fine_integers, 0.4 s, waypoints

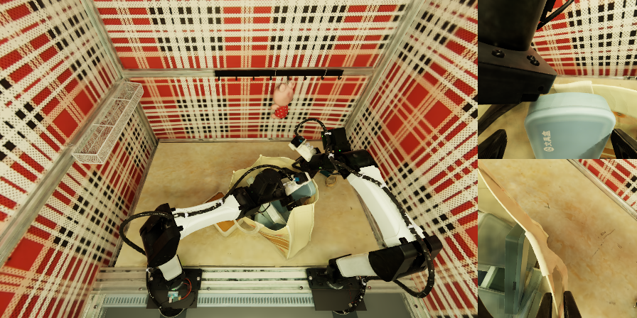R 342 -164 291, 49 48 -73, 75 -66 7, 9. L 252 -165 280, 37 -89 -27, -92 -31 -24, 88. Camera -118 57 886, 63 0 -77, 0 -100 -1
34230,-16354,29129,-24576,-11507,-10146,898,25163,-16501,27978,16195,-14008,14562,8836

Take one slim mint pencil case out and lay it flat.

34235,-16367,29142,-24579,-11509,-10152,0,24855,-17826,26712,16076,-14212,14318,8880
